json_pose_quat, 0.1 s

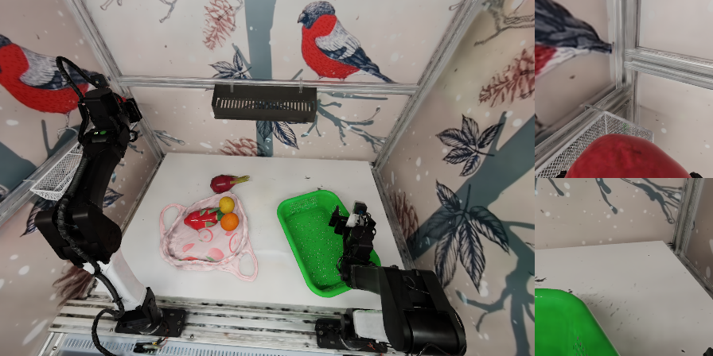R 359 -339 140, 96 -20 -17, -20 -98 3, 90. L 558 477 423, 86 50 -13, 50 -87 -1, 64. Camera -55 -59 814, 64 4 -77, 6 -100 0
{"right": {"position": [0.359, -0.339, 0.140], "rotation": [0.074, 0.763, -0.067, 0.639], "gripper": 0.090}, "left": {"position": [0.558, 0.477, 0.423], "rotation": [0.175, -0.726, -0.191, -0.637], "gripper": 0.064}}

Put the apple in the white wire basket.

{"left": {"position": [0.574, 0.532, 0.428], "rotation": [0.197, -0.717, -0.218, -0.632], "gripper": 0.023}}
